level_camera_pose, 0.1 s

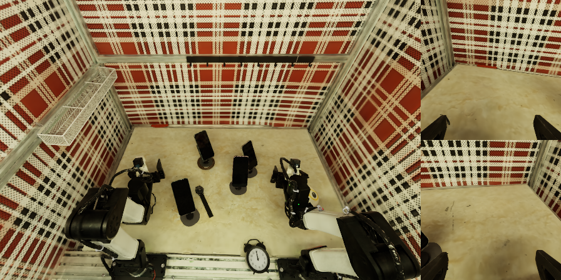R 333 710 450, 19 28 94, 98 -5 -19, 89. L -285 694 477, -11 8 99, 99 -7 12, 89. Camera 841, -1 75 66, 100 1 0
R583678362519528594598495481089 L429673369489508599599493512089

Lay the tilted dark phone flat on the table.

R568676354517546587598495483089
